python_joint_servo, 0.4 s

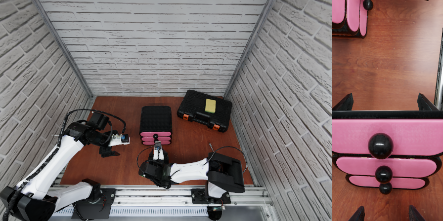R joints 78 90 42 -6 60 52, 209 -19 116, 90 10 -41, 10 -99 -2, 49. L joints -18 66 66 -74 19 65, 194 182 198, 14 -39 -91, -99 -8 -12, 74. Camera -116 -56 882, 63 -1 -78, 0 -100 1
right.servo_j([1.369, 1.568, 0.736, -0.112, 1.050, 0.907])
right.gripper.move(0.049)
left.servo_j([-0.317, 1.145, 1.146, -1.288, 0.327, 1.142])
left.gripper.move(0.074)

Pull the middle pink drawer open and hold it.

right.servo_j([1.385, 1.612, 0.712, 0.009, 1.090, 0.830])
right.gripper.move(0.048)
left.servo_j([-0.213, 1.221, 1.193, -1.390, 0.436, 1.280])
left.gripper.move(0.080)
